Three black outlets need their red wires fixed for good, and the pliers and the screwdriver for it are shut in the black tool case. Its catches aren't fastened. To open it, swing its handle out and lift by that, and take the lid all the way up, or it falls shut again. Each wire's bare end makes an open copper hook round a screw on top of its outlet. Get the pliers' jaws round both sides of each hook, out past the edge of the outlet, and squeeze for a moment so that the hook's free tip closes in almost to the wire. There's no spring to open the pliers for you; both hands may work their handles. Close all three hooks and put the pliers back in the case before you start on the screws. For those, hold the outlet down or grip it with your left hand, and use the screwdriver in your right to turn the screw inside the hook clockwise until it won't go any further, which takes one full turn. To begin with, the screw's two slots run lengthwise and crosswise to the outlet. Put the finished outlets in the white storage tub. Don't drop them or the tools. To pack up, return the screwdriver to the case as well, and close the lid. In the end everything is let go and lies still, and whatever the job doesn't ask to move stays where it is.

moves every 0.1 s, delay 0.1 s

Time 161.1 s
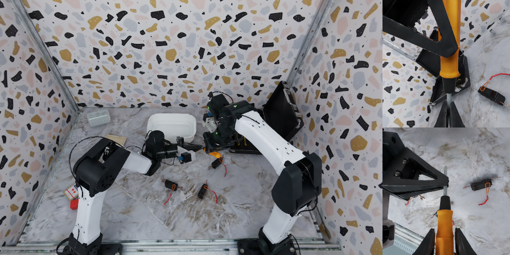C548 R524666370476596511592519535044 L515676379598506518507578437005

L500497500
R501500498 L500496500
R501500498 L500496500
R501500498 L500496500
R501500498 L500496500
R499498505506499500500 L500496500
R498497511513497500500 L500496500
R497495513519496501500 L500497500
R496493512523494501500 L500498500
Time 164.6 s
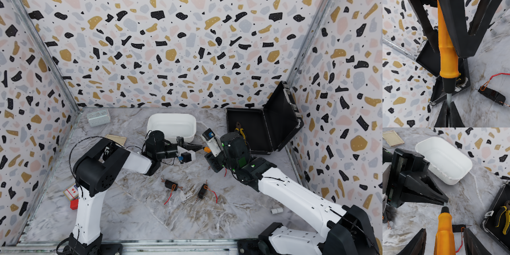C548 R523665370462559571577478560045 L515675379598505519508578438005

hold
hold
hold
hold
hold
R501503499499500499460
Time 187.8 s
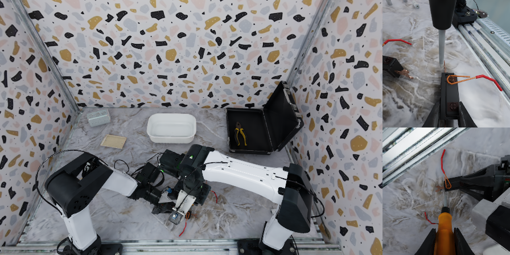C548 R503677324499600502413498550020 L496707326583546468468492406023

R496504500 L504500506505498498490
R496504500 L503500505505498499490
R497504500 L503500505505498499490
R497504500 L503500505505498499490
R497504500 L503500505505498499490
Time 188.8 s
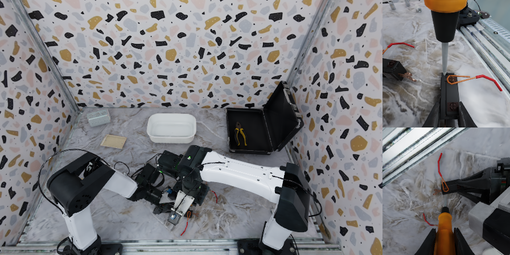C548 R503678324499600502413499550020 L497707327584545470469495405023

L500500503
L500500503
L500500503
L500500503
L501499503
L501499502
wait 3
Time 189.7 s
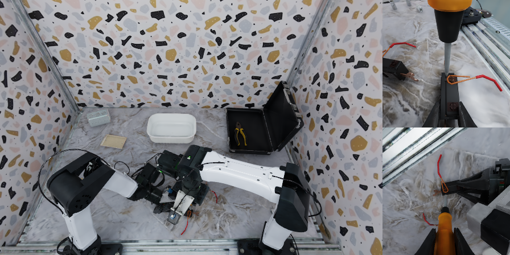C548 R502678324499600502413498550020 L497707327584546471469496405023

hold
R499502498
R498503495
R497504494
R498504496
R499504498
R500504500
R501503500
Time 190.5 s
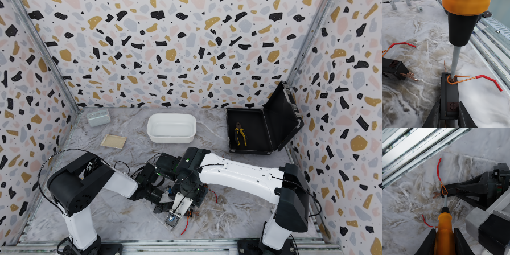C548 R501679323499600502413498550020 L497707327584546471469496405023

R501503499
R501503499
R501503499
R502503499
R502502499
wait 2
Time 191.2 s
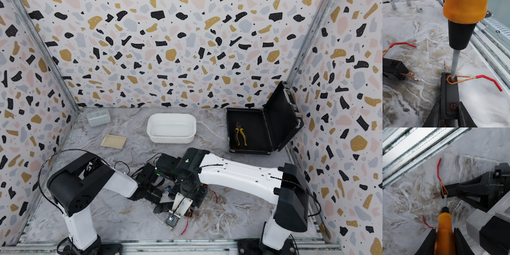C548 R501679323499600502413498550020 L497707327584546471469496405023

hold
R501501500
R500503500
R500503500
R500503500
R499503500
R499503500
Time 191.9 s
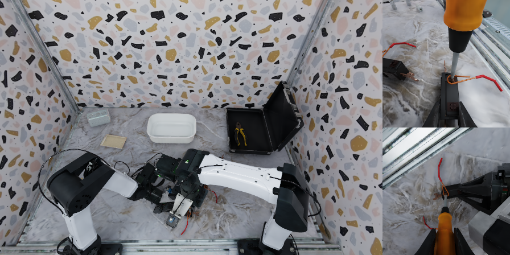C548 R502681322500600502413499550020 L497707327584546471469496405023

R499502501
hold
hold
hold
R499500500500519500490
R499500501500538500490
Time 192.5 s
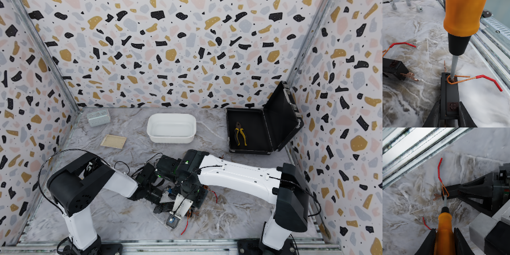C548 R502681322500600502415499552020 L497707327584546471469496405023

R498500501500553500490
R499501501500561500490
R499501501500565500490
R499501502500567500490
R499501502500568500490
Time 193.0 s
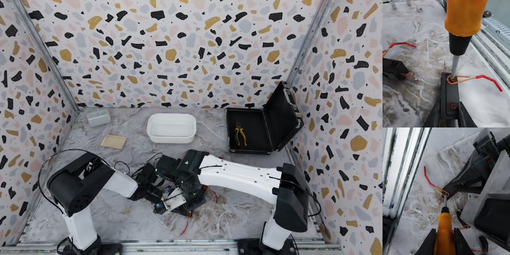C548 R502681324501600503467498595020 L497707327584546471469496405023

R499501502500568500490
R500501502499569500490
R500501502499569500490
R501501502499569500490
R501501501499569500490
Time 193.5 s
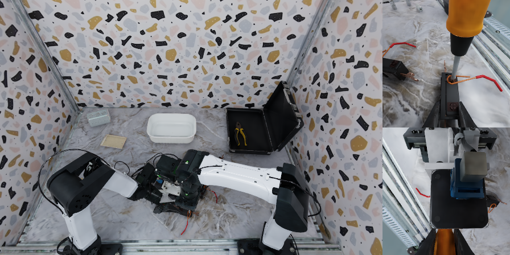C548 R503681325502600502546497589020 L497707327584546471469496405023

R501501501499569500490
R501501500499570500490
R501502500499570500490
R502502500498570500490
R502502500498570500490
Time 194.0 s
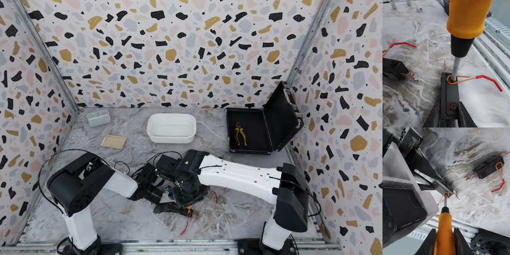C548 R505681325502600502596497527020 L497707327584546471469496405023

R502502500498569500490
R502502499498569500490
R502502499498569500490
R502502498498551500490
R502502498498532500490
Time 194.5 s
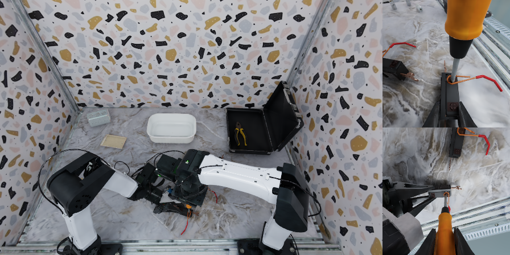C548 R506681323502600500587499451020 L497707327584546471469496405023

R501502498498517500490
R501502499498509500490
R501502499498505500490
R501502499498503500490
R501502498
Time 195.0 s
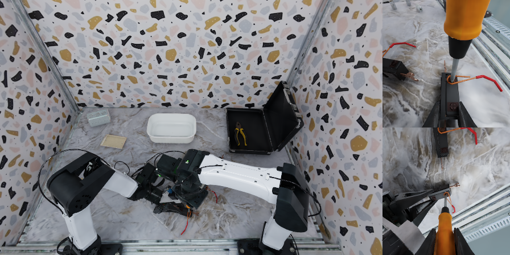C548 R506681323501600500579499439020 L497707327584546471469496405023

R501502498
R501502498
R501502498
R501502498
R500502498
R500501498
R501502498
R501501499499495499490
R501500499500490499490
R501495499500490499490
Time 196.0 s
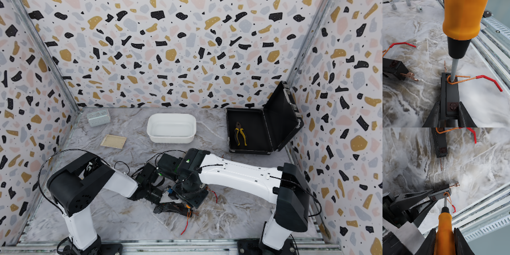C548 R507681323501600499579499439020 L497707327584546471469496405023

R501491499500492499490
R501490499500494499490
R500488499500495499490
R501489500500496499490
R502490502500497499490
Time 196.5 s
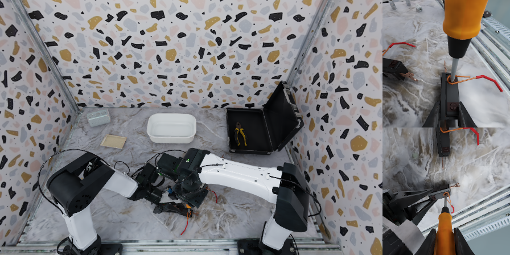C548 R506681323501600498582498443020 L497707327584546470469495405023

R502490502
R502490502
R502490501
R502490501
R502490501
R502490501
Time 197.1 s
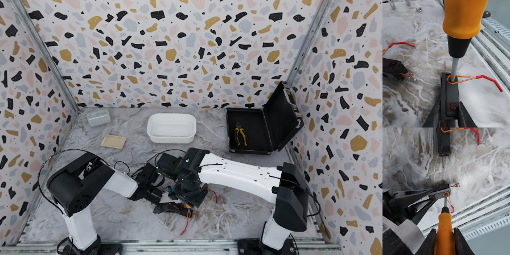C548 R507681323501600498583498444020 L497707327584546470469495405023

R501492501
R501495503
R499497505
R498499505503500501490
R498499505503500501490
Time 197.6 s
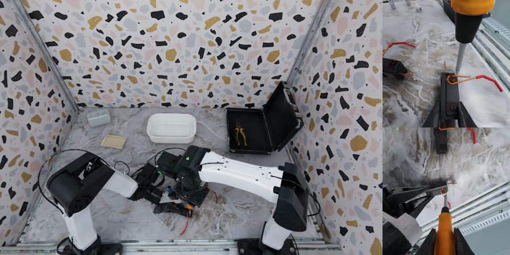C548 R507679322502600496584496446020 L497707327584546470469495405023

R498500505
R498500505
R498500504
R498500503
R499500502
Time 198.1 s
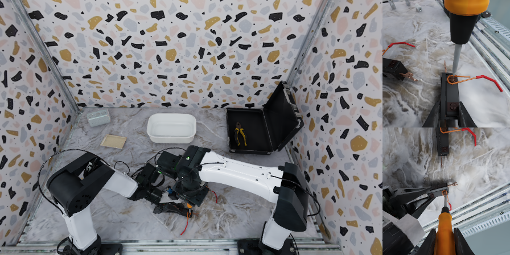C548 R507679323502600498584497446020 L497707327584546470469495405023

hold
hold
hold
hold
hold
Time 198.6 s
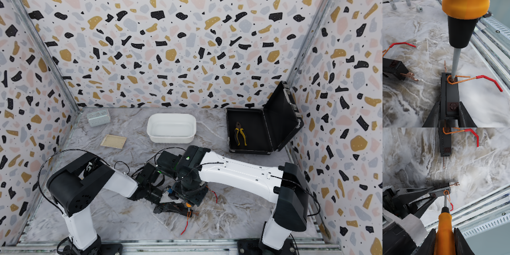C548 R507679324501600498584498446020 L497707327584546471469496405023

hold
R501500499500485500490
R500500499500470500490
R500500499500458500490
R500500500500451500490
R500500500500448499490
R499500500500447500490
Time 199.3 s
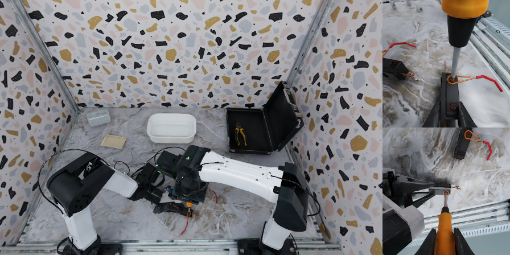C548 R506679325502600499599498487020 L497707327584546471469496405023

R499500499500446500490
R499500499500445500490
R499500499500445500490
R498500499500445500490
R498500499500445500490
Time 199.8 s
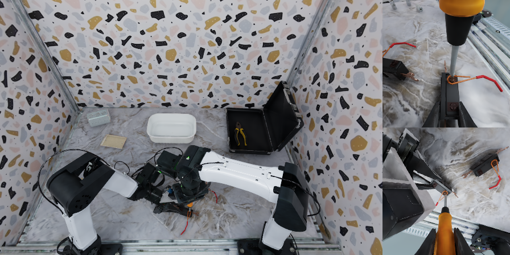C548 R505679326502600500587498550020 L497707327584546471469496405023

R498500498499445500490
R498500498499445500490
R497500497499445500490
R497500497499445500490
R497500497499445500490
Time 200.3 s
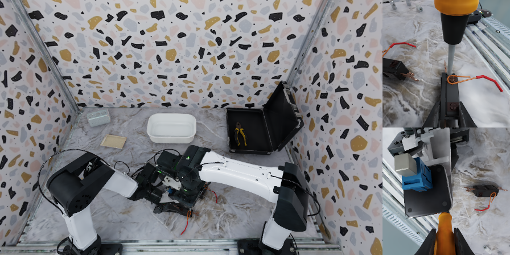C548 R504679327502600502539497592020 L497707327584546471469496405023

R498500497499445500490
R498501496499445500490
R498500496498444500490
R498501495498444500490
R498501495498444500490
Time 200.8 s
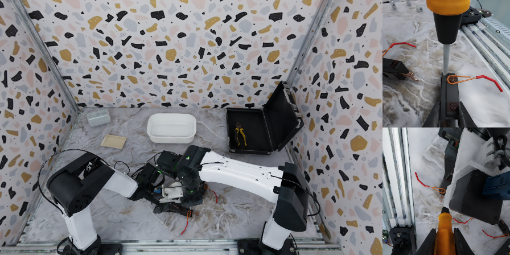C548 R503679326502600504475497597020 L497707327584546471469496405023

R498501495498445500490
R498501494498445500490
R498501494498444500490
R498502493498459500490
R497503491498474500490
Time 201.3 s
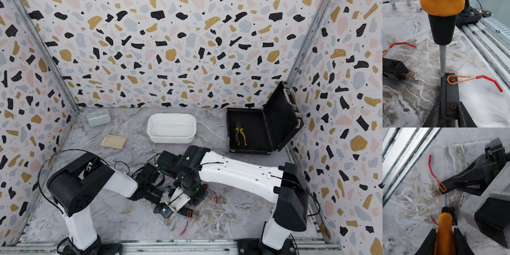C548 R502679325501600504423498563020 L497707327584546471469496405023

R497503491498486500490
R498503491497493500490
R498503492497496500490
R499503492497497500490
R499503492497498500490
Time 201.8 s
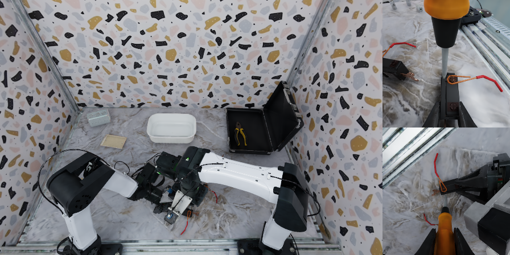C548 R502679325500600505416498555020 L497707327584546471469496405023

R499503492497498500490
R499502493497499500490
R498501494
R499501496
R499501497
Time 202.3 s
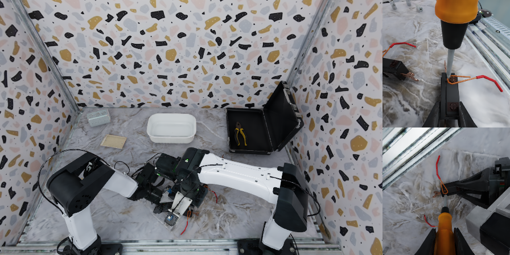C548 R501679323500600503416498554020 L497707327584546471469496405023

R500501498
hold
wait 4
R500501499
hold
hold
